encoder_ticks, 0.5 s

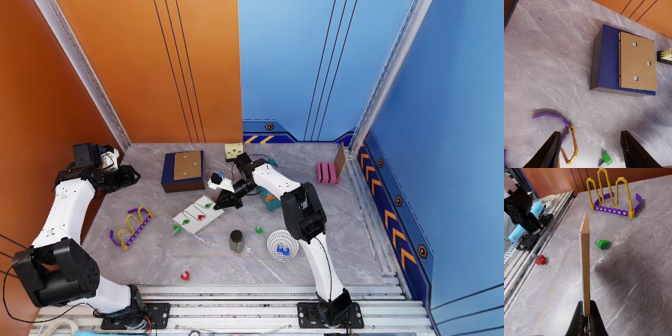R joints 31 133 110 -56 -63 -59, 332 70 120, -38 81 -46, 92 27 -27, 5. L joints 17 86 79 -47 17 -6, 386 372 215, 62 -10 -78, 20 -94 29, 57. Camera -134 -58 879, 65 0 -76, 0 -100 0
2406,3559,3296,1412,1334,1374,5,2237,3028,2943,1516,2236,1979,57

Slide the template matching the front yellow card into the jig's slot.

2406,3556,3297,1413,1337,1375,0,2253,2974,2844,1526,2478,2257,56
